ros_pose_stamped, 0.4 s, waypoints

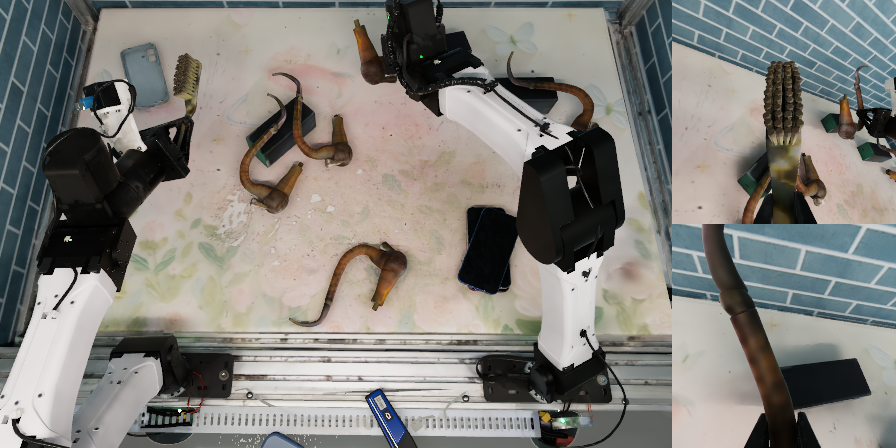R 567 -92 149, 82 -5 -56, 7 -98 18, 17. L 336 256 233, 88 -33 -34, -11 -84 53, 14. Camera -30 22 843, 34 2 -94, 1 -100 -1
right_pose: {position: {x: 0.5671, y: -0.0921, z: 0.1486}, orientation: {x: 0.882, y: 0.070, z: 0.462, w: 0.063}}
right_gripper: {position: 0.0173}
left_pose: {position: {x: 0.3357, y: 0.2559, z: 0.2329}, orientation: {x: 0.814, y: 0.094, z: 0.508, w: 0.264}}
left_gripper: {position: 0.0141}

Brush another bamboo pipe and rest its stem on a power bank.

right_pose: {position: {x: 0.5779, y: -0.1581, z: 0.1009}, orientation: {x: 0.886, y: 0.259, z: 0.313, w: 0.226}}
right_gripper: {position: 0.0000}
left_pose: {position: {x: 0.3409, y: 0.3063, z: 0.2139}, orientation: {x: 0.857, y: -0.006, z: 0.513, w: 0.057}}
left_gripper: {position: 0.0000}
